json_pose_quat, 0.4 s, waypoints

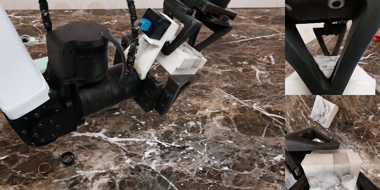R 279 -56 142, -15 45 -88, 62 -65 -44, 75. L 272 -41 112, 63 -76 -13, -77 -60 -22, 84. Camera -146 9 397, 76 0 -65, 0 -100 -1
{"right": {"position": [0.279, -0.056, 0.142], "rotation": [0.244, -0.908, -0.339, -0.011], "gripper": 0.075}, "left": {"position": [0.272, -0.041, 0.112], "rotation": [0.213, 0.639, -0.392, 0.626], "gripper": 0.084}}

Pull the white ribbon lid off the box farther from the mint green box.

{"right": {"gripper": 0.071}, "left": {"position": [0.272, -0.041, 0.111], "rotation": [0.213, 0.637, -0.392, 0.628], "gripper": 0.080}}
